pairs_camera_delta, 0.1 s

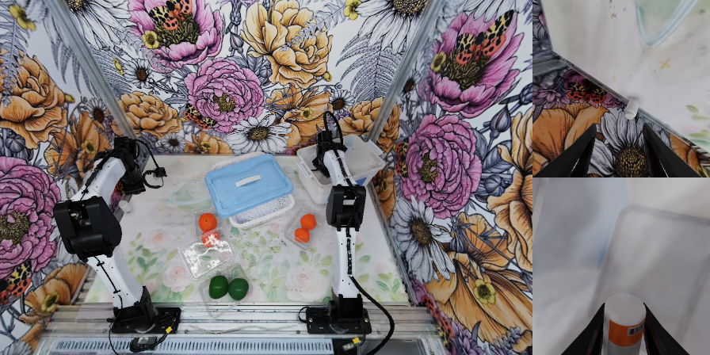R 273 -33 1058, 24 27 93, 64 68 -36, 43. L -518 32 908, -33 37 87, 38 89 -24, 60. Camera 867, 1 -64 -76

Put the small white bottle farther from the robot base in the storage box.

R: position x=-8 y=+25 z=+30 rotation rx=-2.7 ry=+0.1 rz=-0.1 grip=-12 | L: position x=-52 y=+41 z=+9 rotation rx=-18.6 ry=+9.6 rz=+8.2
